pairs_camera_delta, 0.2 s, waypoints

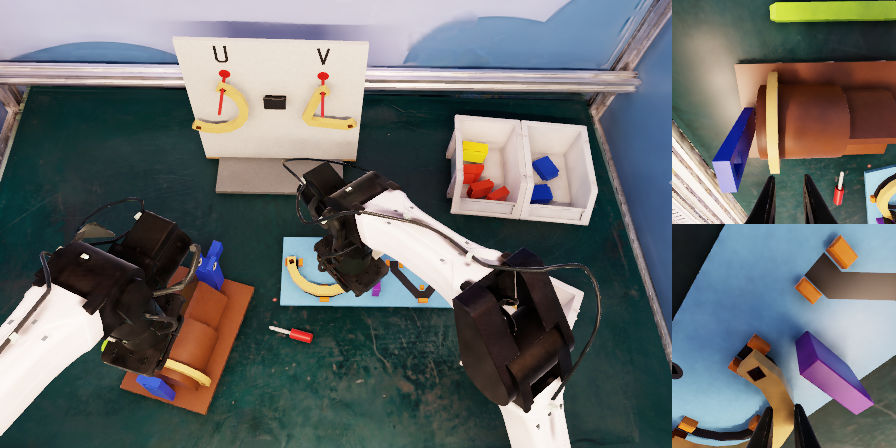R 19 92 892, -4 48 88, 65 68 -35, 13. L -236 165 746, -4 45 89, 28 -85 44, 21. Camera 859, 3 -48 -88

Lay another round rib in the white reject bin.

R: position x=+0 y=+0 z=+0 grip=-13 | L: position x=-6 y=+8 z=-9 rotation rx=-2.0 ry=+0.0 rz=-0.2 grip=-1
